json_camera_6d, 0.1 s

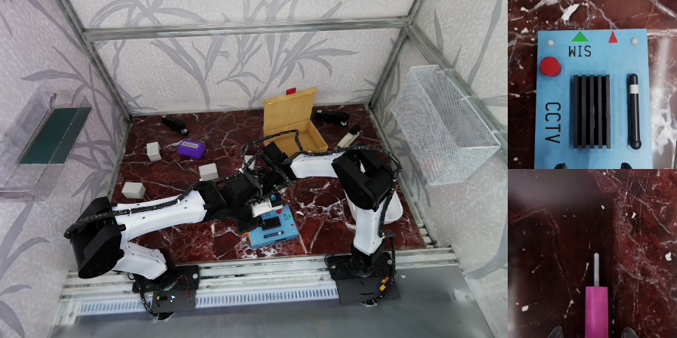R -4 90 962, -59 47 66, -2 -82 57, 34. L 18 157 823, 51 36 78, 24 82 -53, 33. Camera 872, -2 -57 -82
{"right": {"position": [-0.004, 0.090, 0.962], "rotation": [-0.810, -0.316, -0.494, -0.024, -0.824, 0.567], "gripper": 0.034}, "left": {"position": [0.018, 0.157, 0.823], "rotation": [0.825, -0.456, -0.335, 0.237, 0.816, -0.527], "gripper": 0.033}}

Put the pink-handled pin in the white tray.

{"right": {"position": [-0.007, 0.094, 0.975], "rotation": [-0.819, -0.315, -0.479, -0.014, -0.825, 0.565], "gripper": 0.033}, "left": {"position": [-0.043, 0.173, 0.829], "rotation": [0.840, -0.429, -0.334, 0.204, 0.818, -0.537], "gripper": 0.040}}
